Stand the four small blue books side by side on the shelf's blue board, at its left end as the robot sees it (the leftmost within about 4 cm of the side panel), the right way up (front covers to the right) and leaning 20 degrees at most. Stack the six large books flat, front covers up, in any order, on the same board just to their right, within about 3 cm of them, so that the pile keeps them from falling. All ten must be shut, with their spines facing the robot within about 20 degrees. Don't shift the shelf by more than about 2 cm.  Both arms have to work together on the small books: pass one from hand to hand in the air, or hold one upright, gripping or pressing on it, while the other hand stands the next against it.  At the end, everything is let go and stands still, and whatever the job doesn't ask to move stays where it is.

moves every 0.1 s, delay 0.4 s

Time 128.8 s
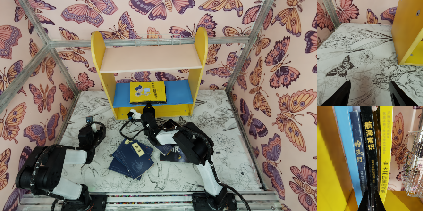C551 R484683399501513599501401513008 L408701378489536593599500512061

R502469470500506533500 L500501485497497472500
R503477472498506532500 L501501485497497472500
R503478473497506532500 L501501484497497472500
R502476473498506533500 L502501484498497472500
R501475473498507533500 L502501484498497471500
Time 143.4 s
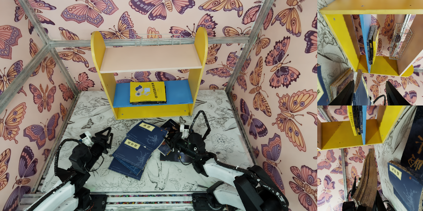C551 R508689353419519555511598483010 L442677353536507593507400505049

R503455517518501509491 L526488495505506495500
R495454507519497508491 L532486494506507495500
R493453504519496508491 L539485492506510495500
R492454504518497508491 L530483495506507495500
R493455505518497508491 L525480497506505494500
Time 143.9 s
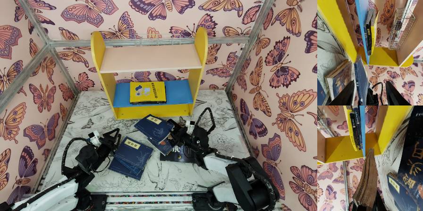C551 R515691362424520562509598481010 L452676351544505590507400502049

R494456505517498508491 L523476498507504494500
R495459504516498507491 L523479499506505495500
R496465502514498506491 L520481499505504495500
R498473501511499505491 L517482500505503495500
R499479500509500504491 L515483499504503496500
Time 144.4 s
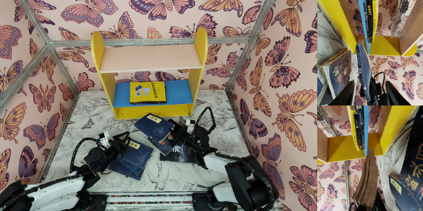C551 R514688363423516561508599485010 L464679348555504584507400501049

R500484500506500503491 L513483500504502496500
R501489501504501502491 L512483500504502496500
R501493501503501502491 L513485501503502497500
R500495500 L512486500503502497500
R501497500 L510486501503502497500
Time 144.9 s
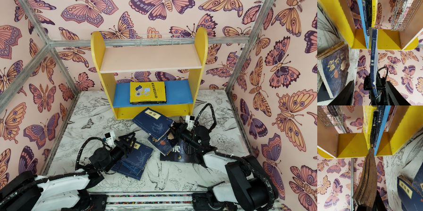C551 R513681364421507561504600494010 L470678347559502581506400499049

L507486501503501497500
R501503500 L505486502503501497500
R500503500 L505486501503501497500
R500503500 L505486501503501497500
R500503500 L505487501502501497500
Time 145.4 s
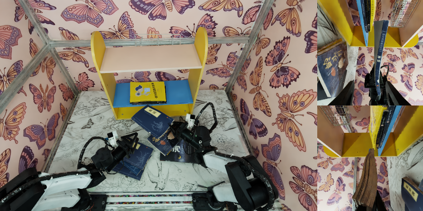C551 R513678365421503561502600498010 L473678346561502579506400498049

R500503500 L505489501502501498500
R500503500 L503493500
R500503500 L502498499
R500503499
R500503499
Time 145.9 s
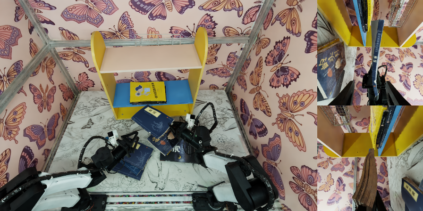C551 R513678365421503562502600498010 L474675347561499579503400496049

R500503499
R500503499
R500503499
R500503499 L507498510500501500495
R500502499 L513497518500503500495
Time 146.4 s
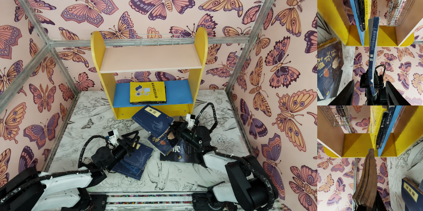C551 R513678365422503562502600498010 L474675347561499579503400496049

R500502499 L514496520500503499500
R500502499 L511496518500502499490
R500503499 L509496515501501498490
R500502499 L508497514501500498494
L504498511
L502497510
L501496510
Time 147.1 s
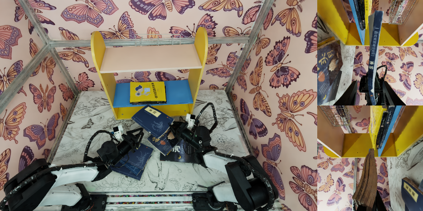C551 R513679365422503562502600498010 L480674352564500577504400497036

L502498511500499499500
L503500511
L503500510
L502501510
L499501508499499500486
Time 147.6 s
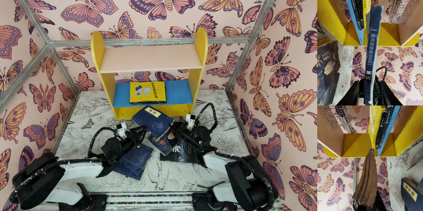C551 R513679365422503562502600497010 L483674356564499577503400496035

L498500506499499499486
L497500504499499499492
L497502504
L497502504
L497502504
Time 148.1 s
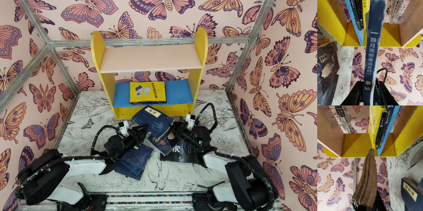C551 R513679365422503562502600497010 L485674358564499577503400496022

L497502503499499500490
L499501502499500500490
L500501501499500500494
hold
hold
hold
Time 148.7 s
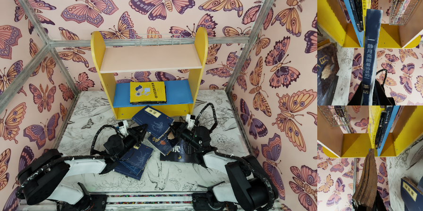C551 R513679365422504562502600497010 L484674359564499577503400496012

L500501500500500500495
L499501500500500500495
hold
hold
hold
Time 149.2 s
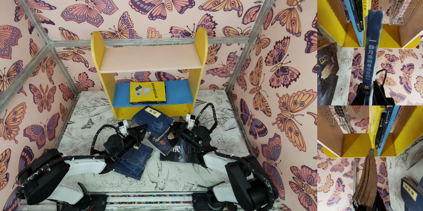C551 R513679365422503562502600497010 L484674359564500577503400497010

L499501500501500500490
L499501500
hold
hold
hold
hold
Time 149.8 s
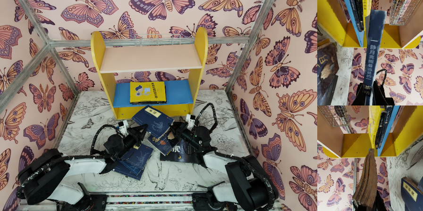C551 R513679365422504562502600497010 L484674359564499577502400497010

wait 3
R500500500500500499525
R500500500500500499525
R500501500500500500519
R499503501 L500497500
R499504501 L500496500
R499504501 L500496500
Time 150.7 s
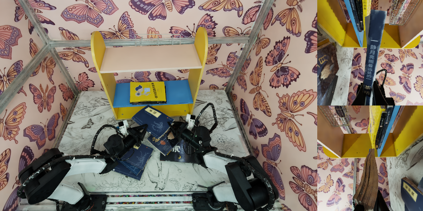C551 R513678365422503562502600498034 L484675359564500577503400497010

R507508490496497499500 L500496500
R514513479494495498500 L500496500
R524513479493500498500 L500499501500499502491
R530511485494507499500 L499502502501498504491
R532510492494511499500 L498504502501498507491
R534514495493514498500 L498505502502498508491
R535513494493520498526 L492501503504496512491
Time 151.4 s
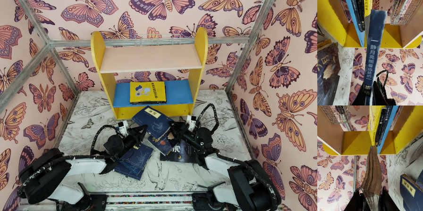C551 R516679360420504561503600497034 L484675359564500577504400497010

R535511491494524498526 L485494505506494516491
R531509488494526499513 L479488507508492519491
R526509486494526499500 L476485508508490521491
R522513487493525499500 L477487509508490522491
R523516490492525499500 L478489510507490523491
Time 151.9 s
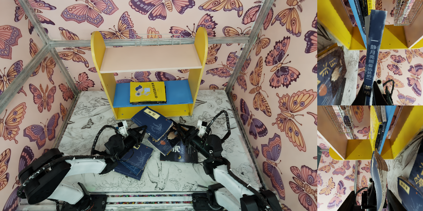C551 R528677355432503573502600498059 L482678359561506579515401495010

R524518494491525499500 L477490510507490524491
R524518495491524498500 L477489510507490524491
R524516495492523498500 L476487509508490524491
R524511494494523499500 L476486509508490523491
R509508489495513499500 L476485509508490523491
